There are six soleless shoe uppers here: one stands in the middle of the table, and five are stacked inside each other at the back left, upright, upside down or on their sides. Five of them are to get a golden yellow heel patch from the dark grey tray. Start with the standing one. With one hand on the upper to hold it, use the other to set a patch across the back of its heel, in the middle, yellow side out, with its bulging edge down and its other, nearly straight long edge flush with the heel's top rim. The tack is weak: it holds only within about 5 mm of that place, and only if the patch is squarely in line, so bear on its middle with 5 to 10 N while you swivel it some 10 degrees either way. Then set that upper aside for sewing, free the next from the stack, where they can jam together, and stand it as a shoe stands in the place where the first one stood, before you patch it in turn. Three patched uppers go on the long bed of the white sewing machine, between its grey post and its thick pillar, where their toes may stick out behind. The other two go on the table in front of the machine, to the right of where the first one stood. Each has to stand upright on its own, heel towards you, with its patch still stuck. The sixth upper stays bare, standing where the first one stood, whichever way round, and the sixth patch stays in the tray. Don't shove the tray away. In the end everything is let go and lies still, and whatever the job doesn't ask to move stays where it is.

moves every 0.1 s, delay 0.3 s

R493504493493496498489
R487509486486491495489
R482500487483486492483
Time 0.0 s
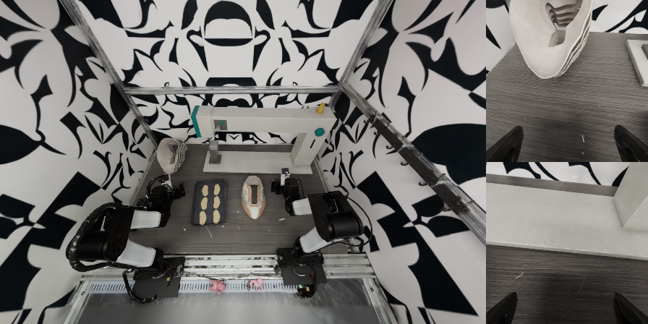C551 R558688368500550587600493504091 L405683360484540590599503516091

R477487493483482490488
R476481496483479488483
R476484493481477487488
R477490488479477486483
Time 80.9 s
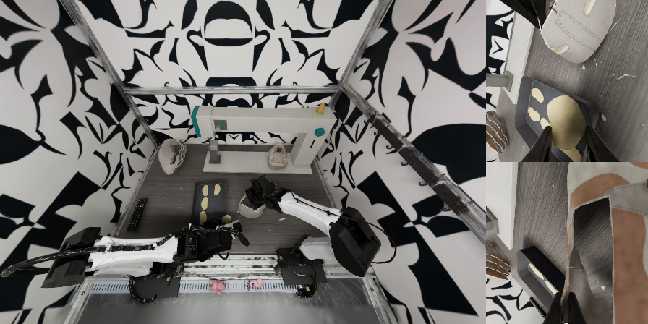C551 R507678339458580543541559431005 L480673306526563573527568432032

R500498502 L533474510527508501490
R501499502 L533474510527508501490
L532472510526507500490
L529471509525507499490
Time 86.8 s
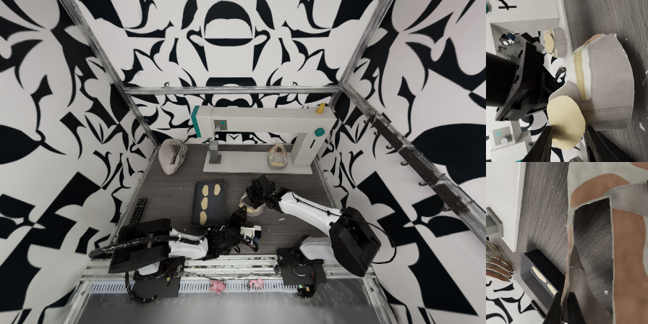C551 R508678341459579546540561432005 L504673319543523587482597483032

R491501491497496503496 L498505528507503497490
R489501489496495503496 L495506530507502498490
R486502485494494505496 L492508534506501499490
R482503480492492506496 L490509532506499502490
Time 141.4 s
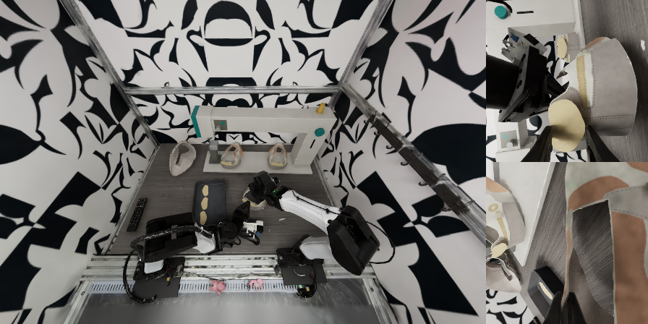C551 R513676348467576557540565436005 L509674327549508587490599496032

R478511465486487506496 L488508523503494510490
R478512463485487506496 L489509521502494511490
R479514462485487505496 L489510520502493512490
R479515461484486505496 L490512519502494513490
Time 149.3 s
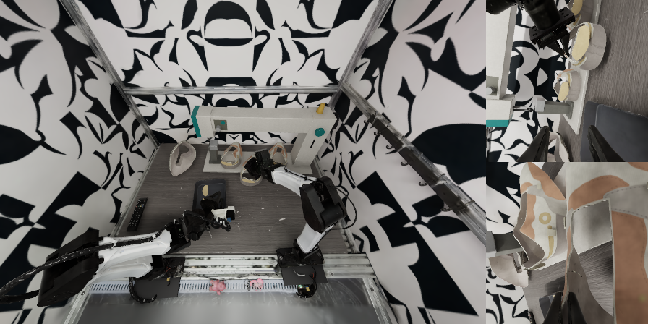C551 R506671380452566557558573464005 L475660331540525588517593466038

R519496549510502495496 L470500522487489492500
R519498545508503496496 L470498522487488492500
R520501540506503496496 L469499522487488492500
R521504536504504496496 L470500521487488492500
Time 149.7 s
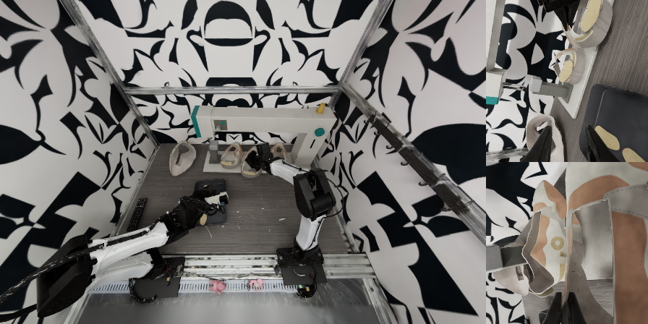C551 R507671393450563559560574472005 L465659342528532590529587460032

R521506531503504496496 L470503521486488492500
R520507526503505496496 L470507521485488493500
R519507523503505496496 L471507521485488493500
R519507523503505496496 L470506520485488493495
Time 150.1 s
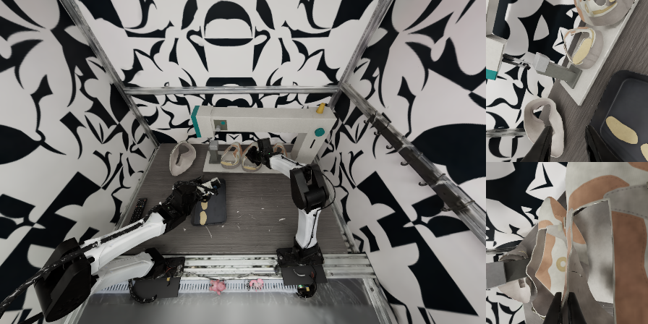C551 R508671401449562560560575473005 L454656352517539591542581458032

R520507524504505496496 L470505520485487493495
R521506524504505496496 L470505519485488493500
R520504522504505496496 L470506519485487493500
R519502520505505496496 L469507518485487493500
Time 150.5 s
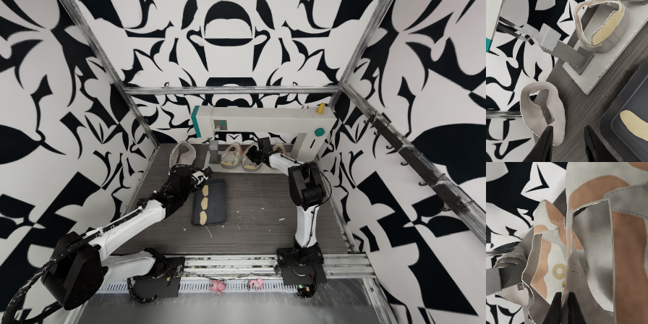C551 R508673404449563558560575472005 L443655361506548587553573456029

R518500518505505495496 L471507516485487493500
R519500518505505495496 L470507516485487493500
R519500518505505495496 L469506516484486493500
R519500518505505496496 L470506515484486493500
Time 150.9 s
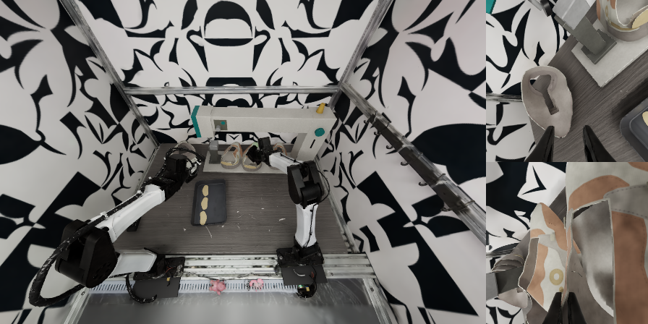C551 R509675405449564558560574471005 L433654371496557582563565458028

R517501515505504496496 L470507514484486493494
R512500511504504497496 L470507513483485493494
R505497508504502498496 L473508510484486493500
R501497505503501499496 L473508510484486493500
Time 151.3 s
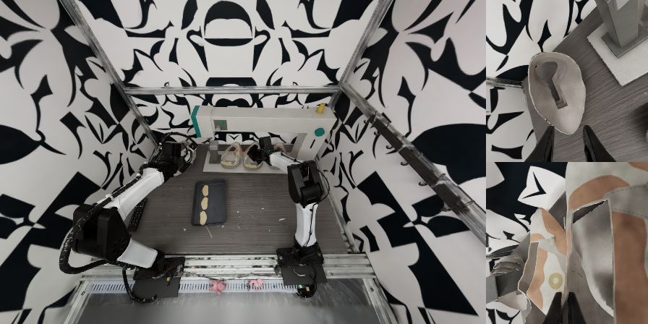C551 R511675407451564559561574471005 L422653381488566574573557462026

R500497503 L476509506484487493500
R499498501 L479508505486489494500
R499499500500500501514 L484508502489491495500
R498499500500500501513 L489507499491493496500
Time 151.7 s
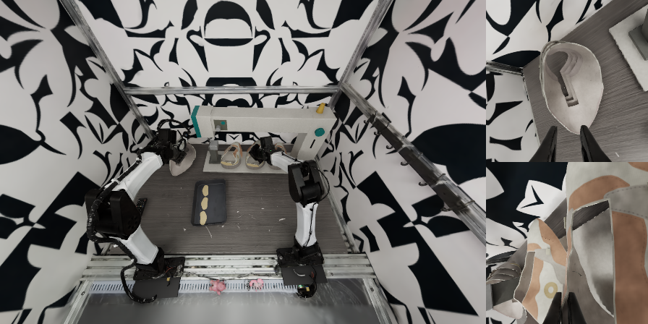C551 R514675409454563562562573472005 L413651391482574565581549468022

R499499499500500501510 L493505499493495496500
R499501498 L495504499494495497500
R499503497 L495504498495496497500
R499503497 L496504498495496497500
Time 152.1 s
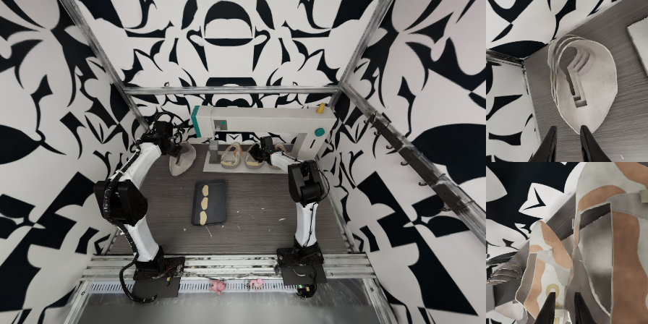C551 R514674410454562563562574473016 L407651396479578559585544472022

R499503497 L495504498496496498500
R500503497 L495504499496497498500
R500503497 L496504499496497498500
R500503497 L497505497496497498500
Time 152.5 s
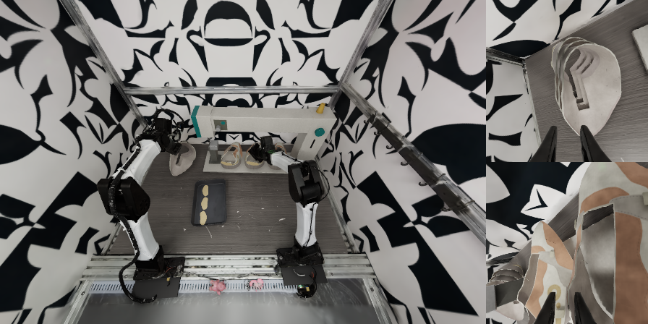C551 R514674410454562564562574473016 L406650399479579558587542474022

R500503497 L498506495496498498500
R500503498 L500507492495498498500
R501503498 L500506493496498499500
R501503498 L500506493496498499500
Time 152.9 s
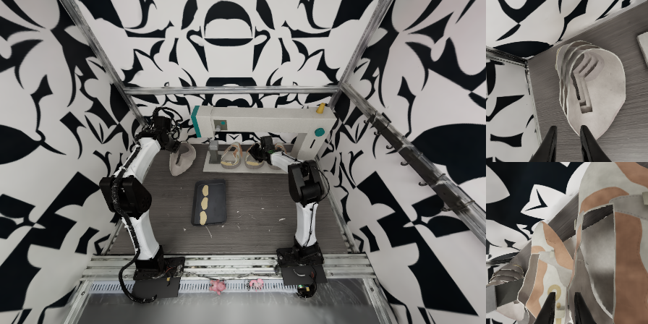C551 R514674410454562564562574473016 L404649401479578558588542476022

R500503498 L500506493496499499500
R500503497 L500505494496499499500
R501503498 L500504496
R501503498 L500502498
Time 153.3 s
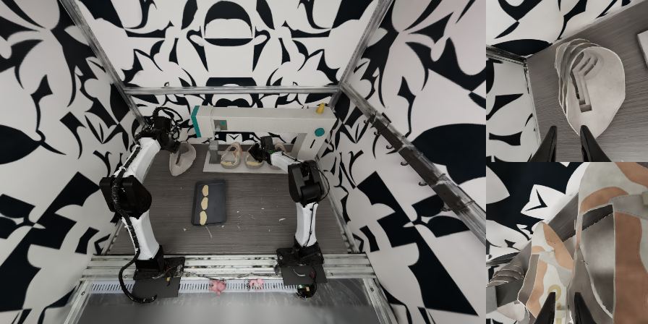C551 R514674410454562564561574473016 L404650400479579557588541476022

hold
hold
hold
hold
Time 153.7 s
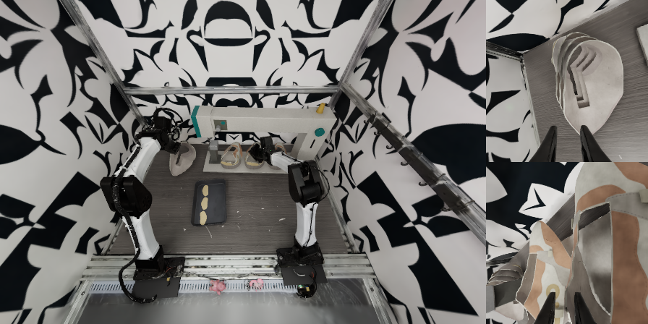C551 R514674410454562563562574472016 L404651399479581554589539476022

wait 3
R503497500500502498500 L497505509504501500500
R506496499499503496500 L494511518507502499500
R510492496500507493500 L491520521507503499500
R515486495501511491500 L489526520505504500500
R518478495504514489500 L491529518503504501500
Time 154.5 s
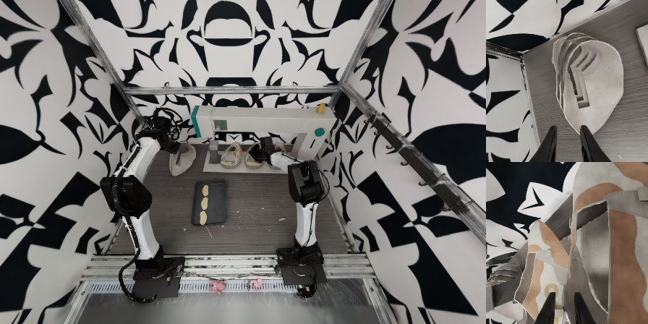C551 R514675409455563563562573471016 L404651399479581555589539477022

R520474493505516488500 L492529517503504501500
R518468490508519489500 L494527516502504502500
R515465486511520490500 L494526515501503502500
R507466476510515493500 L496521512501503502500
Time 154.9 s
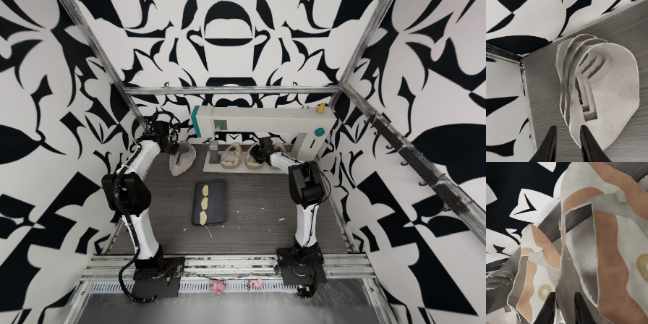C551 R517675408464567565565568466016 L399658404480579558589539478022

R501467469508511496500 L497516509
R498468470507507499500 L499511506
R496468469504503502500 L500507504501502501495
R494471466501500504500 L500507502500502501495
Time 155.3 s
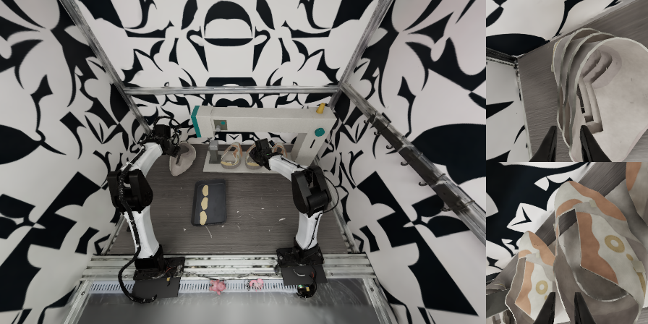C551 R519670400480567571567563459016 L397666408480579558589539477022

R493475465498498505500 L500508500
R493471464495494510500 L500508500
R492466465492490515500 L500507500
R494473473493491513500 L501507500
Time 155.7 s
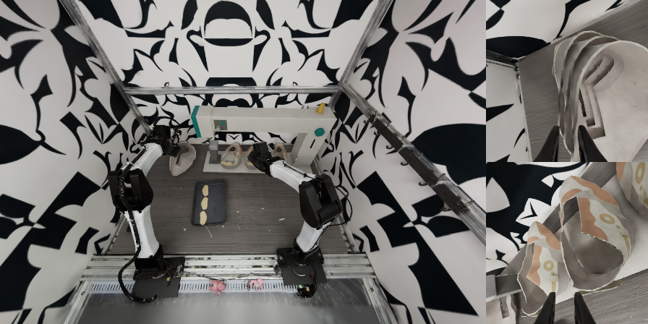C551 R517663390480566573565564460016 L397666409481578559589540477018

R496469475492489515505 L501507500
R500465476490488517505 L500505500
R500468482492490514500 L501502500
R498456481494489517500 L501500500500500500493
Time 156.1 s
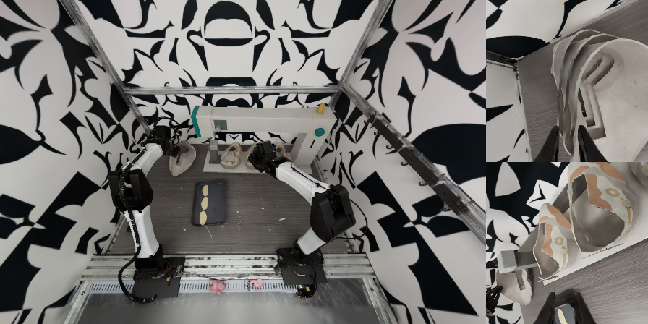C551 R514655380467567567561569461017 L397667409481578559588540476017

R496450478494487520500 L500498499500500500493
R496458481495489517500 L500498499
R499454479495489518505 L500498499499500500489
R498452476494487519505 L500497499500500500489
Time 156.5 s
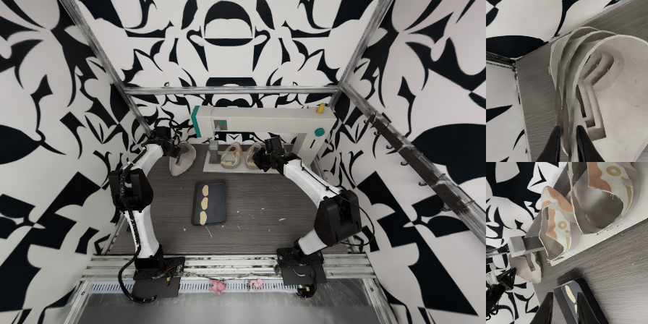C551 R515650375453568556555573458021 L397668409481578559588540475013

R497458479495489516500 L500498499500500500495
R499455480496490516500 L500498499500500500495
R497458478496489516500 L500497499500500500495
R498459478495489516500 L500498499
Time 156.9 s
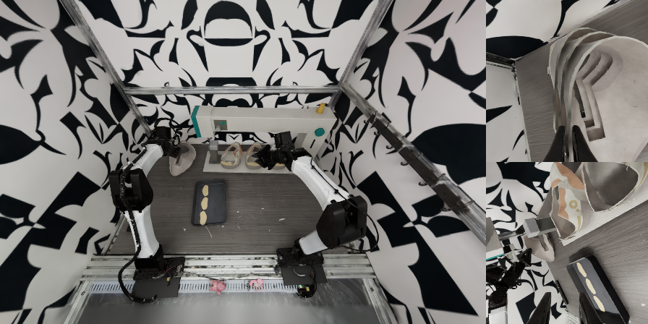C551 R516641371438563547546578457025 L397668409481578559588540475006

R500464483497491513500 L500497499
R499467486499492511505 L500498499
R500471489501494509505 L500498499
R501474493502495507500 L500498499
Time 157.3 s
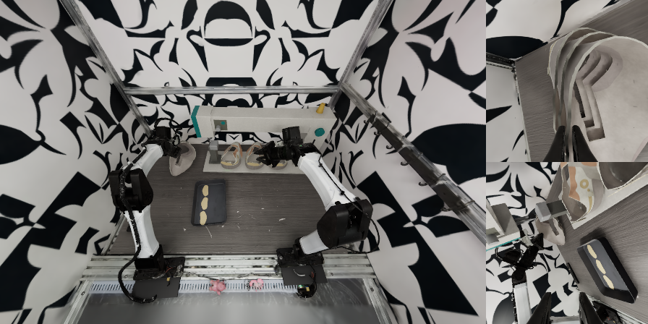C551 R517632367426556538538581454025 L397668409481578559588540475006

R502475495503495506500 L500498499
R502475496503495506500 L500498499
R502477497503496506500 L500498499
R502480497503496505500 L500498499
